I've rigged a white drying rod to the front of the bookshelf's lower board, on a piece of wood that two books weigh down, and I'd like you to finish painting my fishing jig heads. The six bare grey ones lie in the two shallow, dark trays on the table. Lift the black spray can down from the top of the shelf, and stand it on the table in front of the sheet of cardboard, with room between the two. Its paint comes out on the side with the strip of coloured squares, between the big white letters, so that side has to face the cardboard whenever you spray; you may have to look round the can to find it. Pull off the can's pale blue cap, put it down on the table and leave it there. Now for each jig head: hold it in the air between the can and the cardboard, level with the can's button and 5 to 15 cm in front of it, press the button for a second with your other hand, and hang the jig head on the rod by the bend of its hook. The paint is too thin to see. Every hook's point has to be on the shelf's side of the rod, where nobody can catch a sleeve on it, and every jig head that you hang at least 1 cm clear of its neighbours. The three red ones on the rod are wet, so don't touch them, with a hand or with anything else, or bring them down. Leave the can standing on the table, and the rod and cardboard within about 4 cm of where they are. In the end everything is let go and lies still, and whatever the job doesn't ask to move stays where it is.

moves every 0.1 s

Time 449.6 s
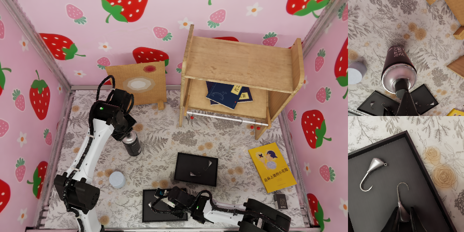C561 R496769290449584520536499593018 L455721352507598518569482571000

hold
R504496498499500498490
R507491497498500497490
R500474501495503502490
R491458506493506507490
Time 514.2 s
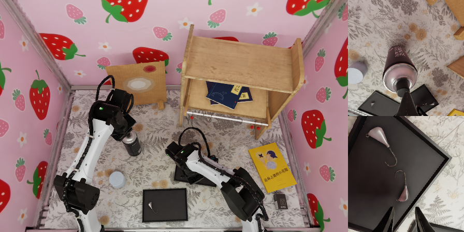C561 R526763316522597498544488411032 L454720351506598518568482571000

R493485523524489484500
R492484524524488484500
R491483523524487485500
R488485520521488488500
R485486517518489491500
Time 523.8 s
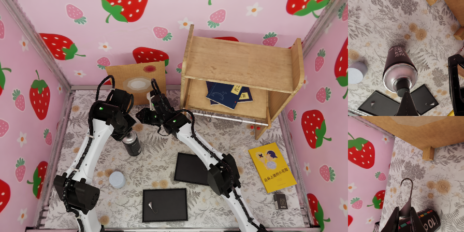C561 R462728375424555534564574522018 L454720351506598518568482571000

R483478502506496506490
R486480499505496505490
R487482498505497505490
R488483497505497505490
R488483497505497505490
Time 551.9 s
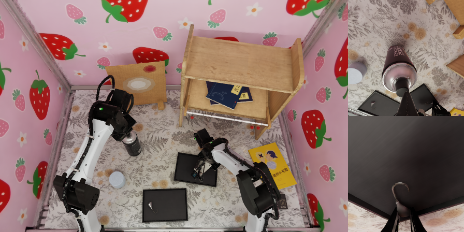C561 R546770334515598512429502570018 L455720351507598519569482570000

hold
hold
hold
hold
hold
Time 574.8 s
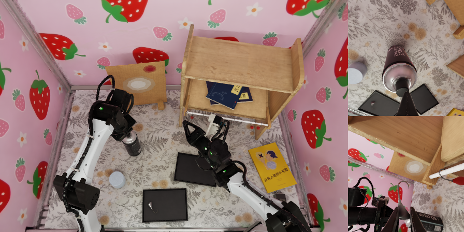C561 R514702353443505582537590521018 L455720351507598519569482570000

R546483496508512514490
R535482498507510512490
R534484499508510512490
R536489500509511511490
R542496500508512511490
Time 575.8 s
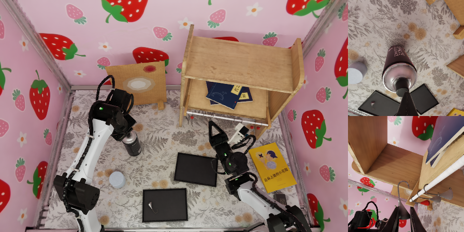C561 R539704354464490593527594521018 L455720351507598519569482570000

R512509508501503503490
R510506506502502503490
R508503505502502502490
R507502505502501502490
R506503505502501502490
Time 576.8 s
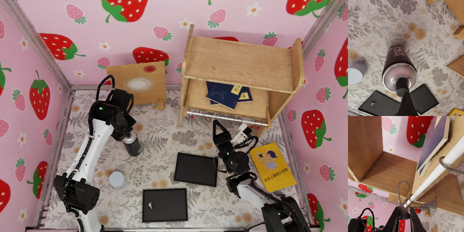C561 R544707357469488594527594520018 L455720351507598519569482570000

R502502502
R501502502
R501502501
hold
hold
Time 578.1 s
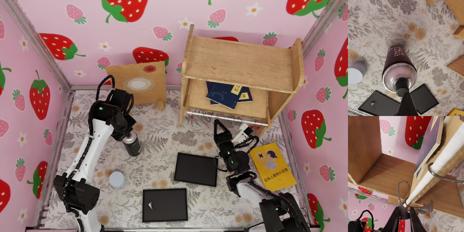C561 R545709358470488595526594520018 L455720351507598519569482570000

R501507502
R501507502501499500490
R501505502
hold
R498497499
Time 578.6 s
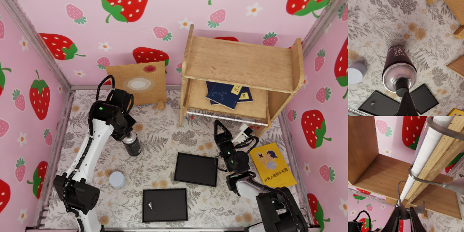C561 R546712359471488595526594520018 L455720351507598519569482570000

R498497499
R498498499
R497499497
R497500495
R496501493
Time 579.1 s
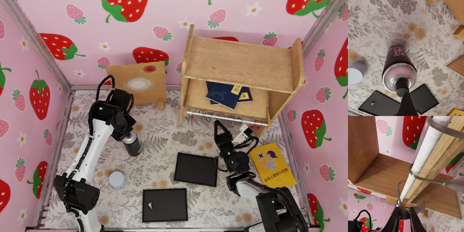C561 R546713359470488595526594520018 L455720351507598519569482570000

R495501493
R494501493
R493501493
R495500495
R497499497
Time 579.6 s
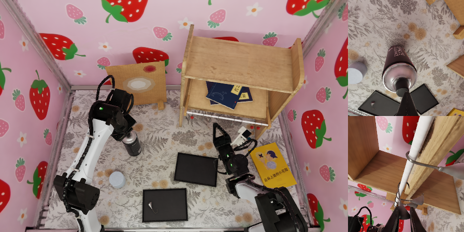C561 R544714356468488594525594521018 L455720351507598519569482570000

R499498498
R499498498
R498498499
R498498499
R499498499
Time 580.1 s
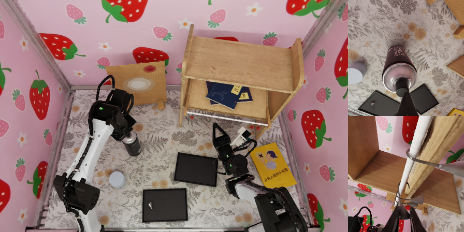C561 R544714356469488594525595521018 L455720351507598519569482570000

R500498499
R501498500
R500498500
R500498499
R500498499
R499498499
hold
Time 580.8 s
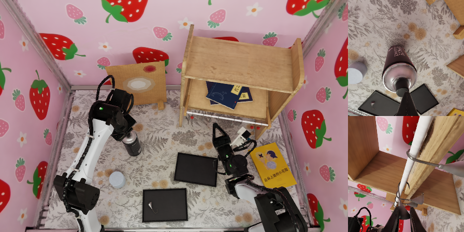C561 R544714356469488594526594521018 L455720351507598519569482570000

R500498500
hold
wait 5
R501500500
R502500500
R502500500499500500528
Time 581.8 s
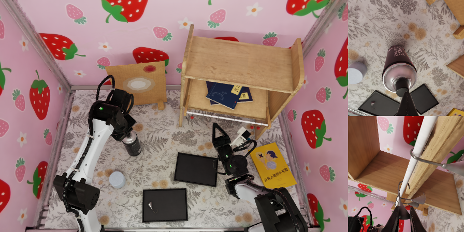C561 R544713356469487594526594521020 L455720351507598519569482570000

R502500500499500500528
R502502494499501500522
R503505489
R503509480
R503509475
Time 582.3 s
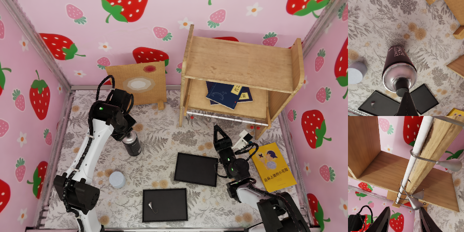C561 R545714352470488595526594520044 L455720351507598519569482570000

R497511471498499497500
R492513469497498494500
R482516471495494487500
R474522475492491482500
R470528480490489477500
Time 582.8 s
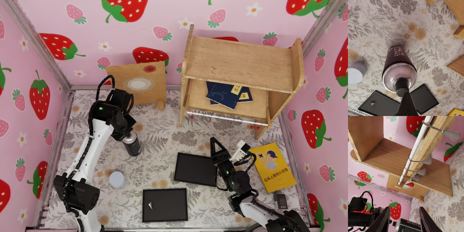C561 R540715340462492592533592522044 L455720351507598519569482570000

R468535481488488474500
R467539482488487473500
R465538481488485473500
R465534481489484473500
R466529480490483474500
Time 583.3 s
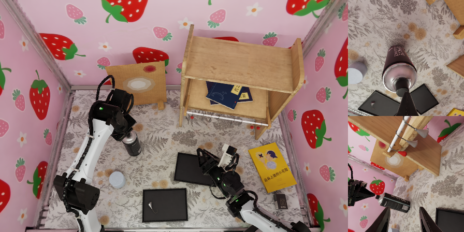C561 R528724332448515584556580520044 L455720351507598519569482570000

R466528478491483475488
R467530477490483475488
R468532475490483474493
R469531475490483474500
R469531474490483474500
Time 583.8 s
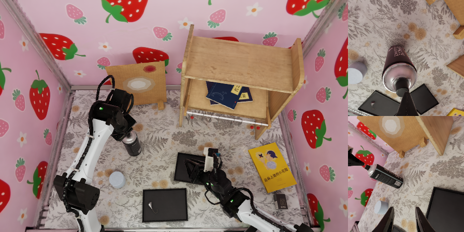C561 R515731323438537569571565528033 L455720351507598519569482570000

R470534474490484474500
R471536473489485473500
R473537473490485472500
R474535474491486472500
R475533475492487472500
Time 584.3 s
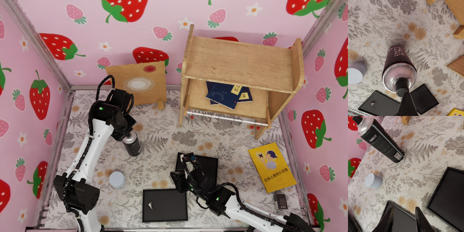C561 R501740313439561550579546540033 L455720351507598519569482570000

R476533475492487472500
R478532475493487471500
R479531475493487471500
R481530474493487471500
R482529474493487470500
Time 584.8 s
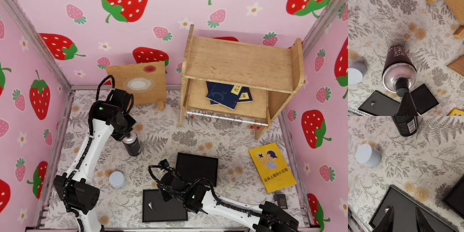C561 R487747303451580534580526554033 L455720351507598519569482570000

R485529473493487470500
R488528473493487470500
R494528474493488472500
R501525479494490475500
R505525483495493479500
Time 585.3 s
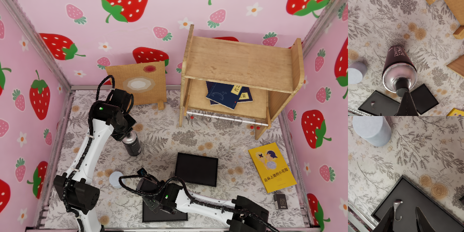C561 R478752296468592522574511566033 L455720351507598519569482570000

R505523486496495482500
R504522488497496485500
R503520489498496487500
R503518491498497489500
R502517492498497489500
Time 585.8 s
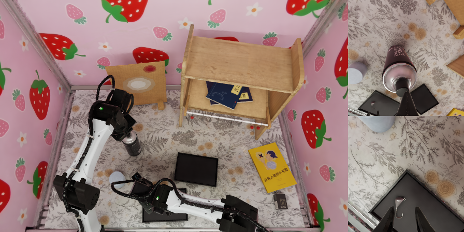C561 R476755292476595518571505570033 L455720351507598519569482570000

R501516493498498490500
R501517492498498490500
R503516493498498491500
R505514494499499492500
R506512496499499493500
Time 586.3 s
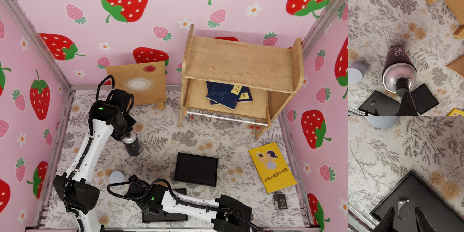C561 R475757291479596516570503571033 L455720351507598519569482570000

R506512496499500493500
R506511496499500493500
R506511496499500493500
R505510497499500494500
R505507498499500496500
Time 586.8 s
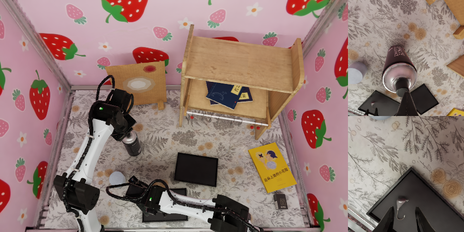C561 R476759290484597515569501572033 L455720351507598519569482570000

R503503500
hold
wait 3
R497503499501501502500
R494507497
R494514495501500503500
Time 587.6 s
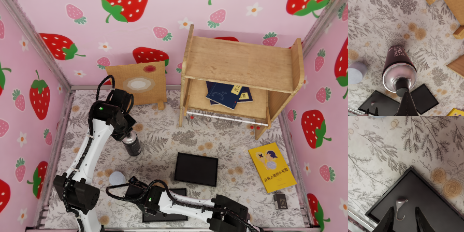C561 R475760290483597516569500572033 L455720351507598519569482570000

R495520492
R498522492
R500521494
R501517496500500500500
R503515498
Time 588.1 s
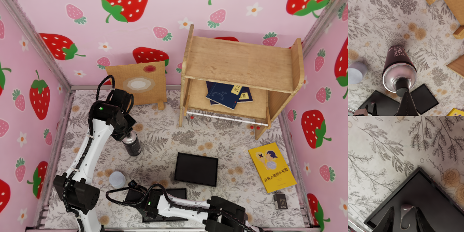C561 R474765288482597516569501573033 L455720351507598519569482570000

R504515498500500499500
R505516497
R505517497499500498500
R505514497
R504511497
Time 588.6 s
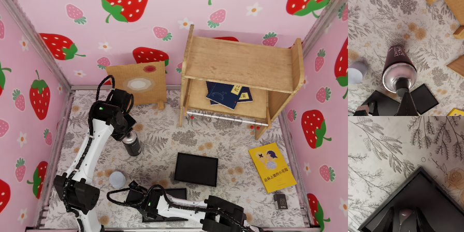C561 R474768288483597516569500573033 L455720351507598519569482570000

R504508497
R504508497
R504507497
R503506498
R501504498
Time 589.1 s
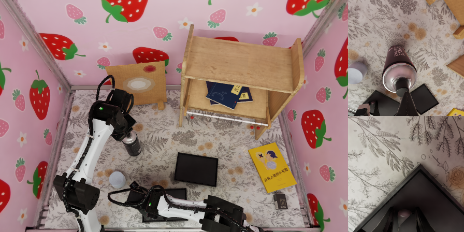C561 R475770288484597516569500573033 L455720351507598519569482570000

R500502498
R500501499
R501501499
R501501499
R501502499
R501501499
hold
R501501499500500499468
R501501499500500499468
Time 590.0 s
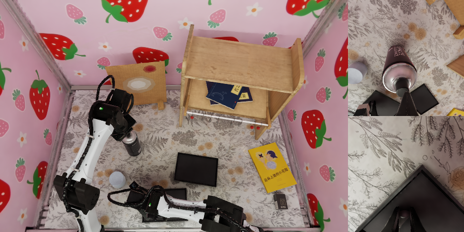C561 R475770288483597516569500573018 L455720351507598519569482570000

R502501499500500499484
R502502499500500499484
R502501500500500499484
R502501499
R502501499
R502501500
R502501500
R502501500
R502501500
R502501500
hold
R503492500500504499490
R506484500499507498490
R505484499500515499490
R504484500500521500490
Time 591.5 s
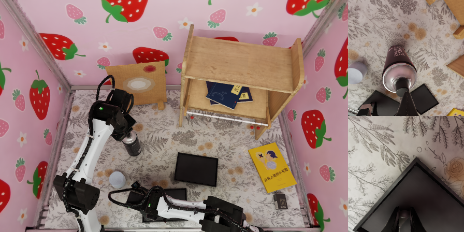C561 R478770286488598515574498567018 L455720351507598519569482570000

R500484501502526503490
R497483503502529504490
R495484505503530505490
R494484506504531505490
R495486506504531504490
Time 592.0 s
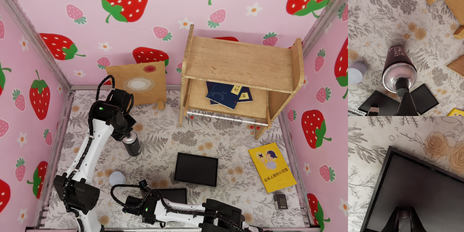C561 R480769285495598519592497540018 L455720351507598519569482570000

R497487505503531504490
R497487505503531504490
R498487505504531504490
R498487505504532503490
R499488504504532503490
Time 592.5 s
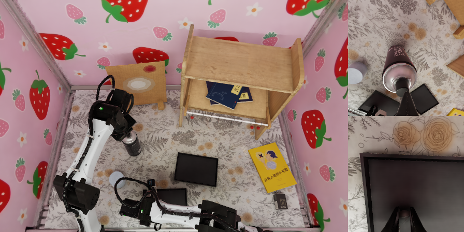C561 R481768284503598520600496504018 L455720351507598519569482570000

R499488504504531503490
R499488505504529503490
R496490506504520503490
R494493506503511504490
R495496506503505503490
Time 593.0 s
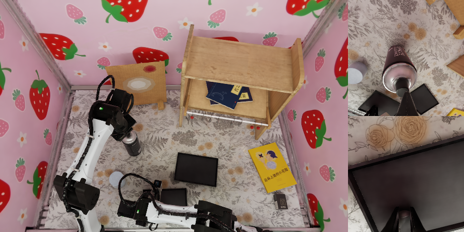C561 R482769284508598520598496478018 L455720351507598519569482570000

R495497506503503502490
R495497506503502502490
R495496506503501502490
R494494506503501502490
R494493506503500503490
R494493506503500503490
R494493506503500503490
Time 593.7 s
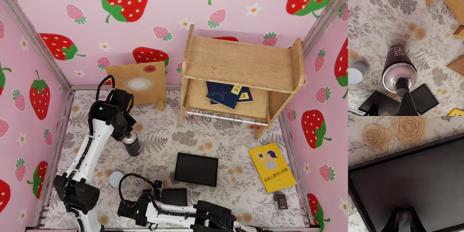C561 R482770284509598520597496477018 L455720351507598519569482570000

R495494506503500502490
R496494505
R496494503
R496494502
R497495501
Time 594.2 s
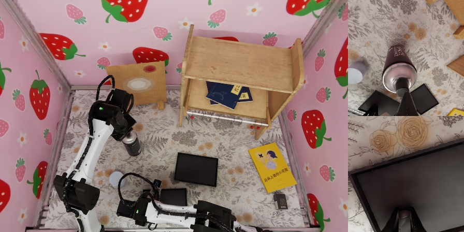C561 R481769285507597523597498477018 L455720351507598519569482570000

R499497501
hold
hold
hold
hold
hold
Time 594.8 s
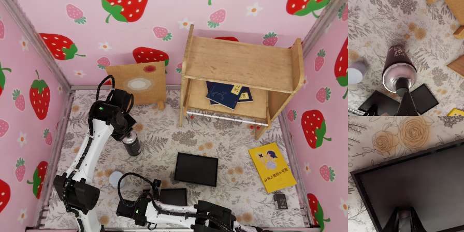C561 R480768285507597523597498477018 L455720351507598519569482570000

hold
R501501500
R500503500
R500503500
R500503500
R501503500500500500516
R501503499499500500516
R503495497497501499514
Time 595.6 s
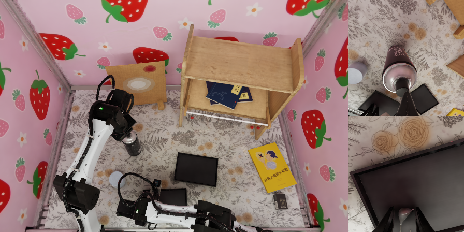C561 R481768285507597523597498477032 L455720351507598519569482570000

R506486495495501499500
R504482493488505500500
R500478492481508503500
R497476497479510506500
R499478499478511506500
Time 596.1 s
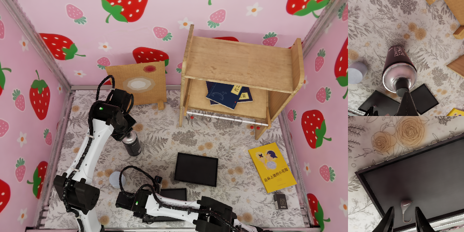C561 R480764286506599509595497470032 L455720351507598519569482570000

R501485495482485502500
R500489491487459500500
R500493489491438499500
R500494489492427499500
R499494491493421500500
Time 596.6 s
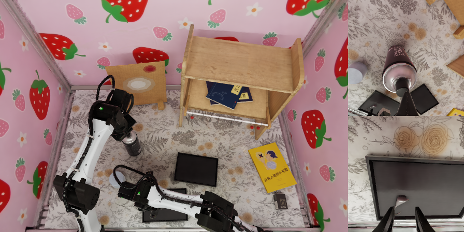C561 R481762286506600499598494520032 L455720351507598519569482570000

R498495492493418501500
R497495493494417501500
R497495493494417501500
R497495493494417501500
R497495494494416501500
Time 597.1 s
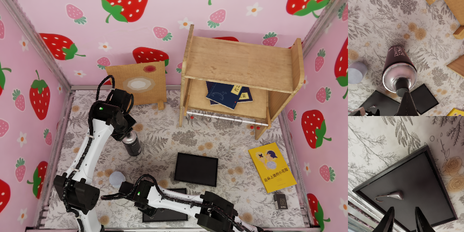C561 R481762286508600499538497592032 L455720351507598519569482570000

R497495494494416501500
R497495494494416501500
R497495494494416501500
R497495494494416501500
R497495494494416501500
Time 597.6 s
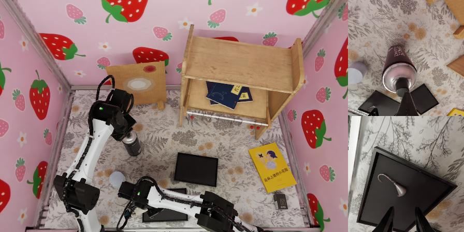C561 R481762286508600502444503583032 L455720351507598519569482570000

R497495494494416501500
R497495495494416501500
R497495495494416501500
R497494493488442505500
R497495491481468507500
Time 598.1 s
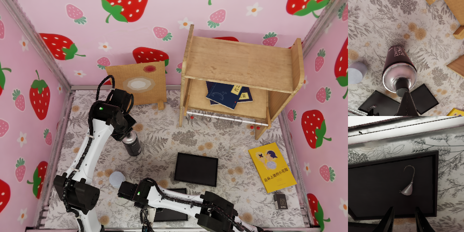C561 R481761286506600501401506509032 L455720351507598519569482570000

R497495488474490507500
R498496488471501506500
R499498484468506505500
R500501479467507504500
R500501478466508504500
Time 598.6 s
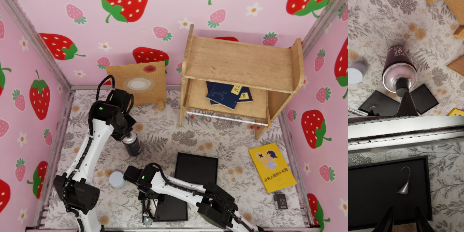C561 R480759287497597475401500511032 L455720351507598519569482570000

R498499479467509505500
R498499484471509504500
R498499488474508503500
R499500489478507502500
R499499489483504502500
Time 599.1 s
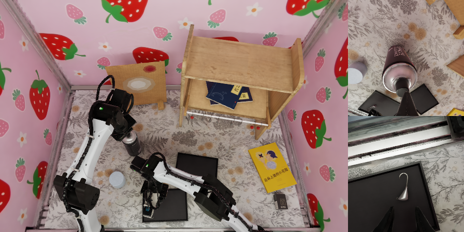C561 R480760287489588454402499522032 L455720351507598519569482570000

R499498487487502501500
R499498487489501501500
R499499488490501500500
R499499488491501500500
R500500490492501500500
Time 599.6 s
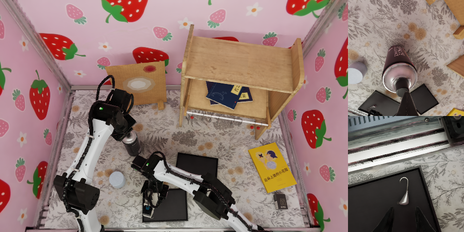C561 R480760285488585448403500523032 L455720351507598519569482570000

R499498493495500501500
R499498496497500501500
hold
hold
hold
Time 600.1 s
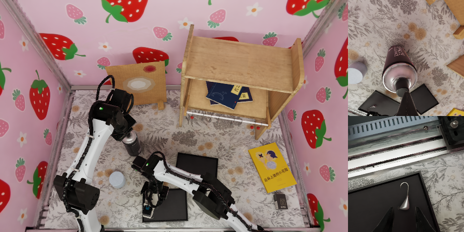C561 R480759283487582445403500523032 L455720351507598519569482570000

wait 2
R501506501501497500500
R501511501501494500500
R501516501501492500500
R501517501502493500500
R501515501502494500500
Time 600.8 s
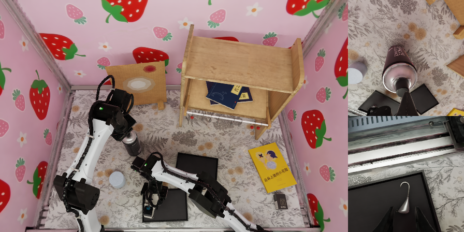C561 R480764283490582443402500518032 L455720351507598519569482570000

R501509502503495500500
R501509503503497500500
R501509503503498499500
R501511502503498499500
R501513502503499499500
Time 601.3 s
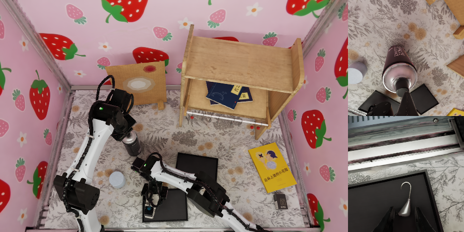C561 R480766283491581442401501516032 L455720351507598519569482570000

R501514503503499499500
R502512502503499499500
R503510501503499499500
R503508501503499498500
R503507501503499498500
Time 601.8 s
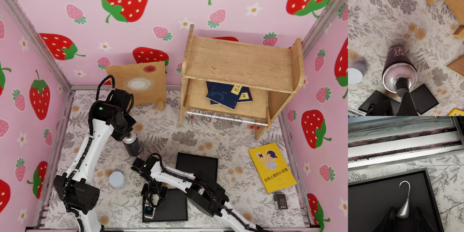C561 R480768283491581443401500515032 L455720351507598519569482570000

R503506501503499498500
R503506501503499498500
R503506501
R502504500
R501503499
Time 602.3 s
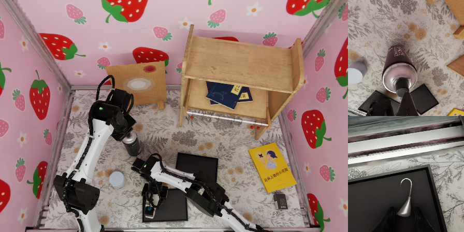C561 R481769284492583445401501515032 L455720351507598519569482570000

R500501498
R500501498
R500501498
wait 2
R500501498
R500501497
R500501497
R500501498
R500501498500500500468
R501501498500500500468
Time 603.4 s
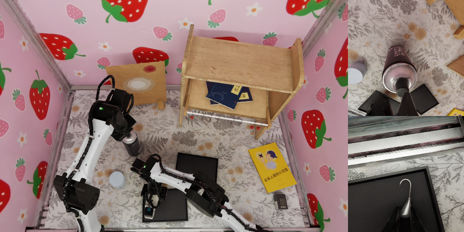C561 R480769283492583444401500515017 L455720351507598519569482570000

R503501498500500499484
R503500500500500499484
R503500500500500499484
R503501500
R503501500
R503500501
R503500500
R503500500
R503501500
R503501500
R503500500
R504493499
R505485498499500497490
R502474504497508498490
R499462510495515498490
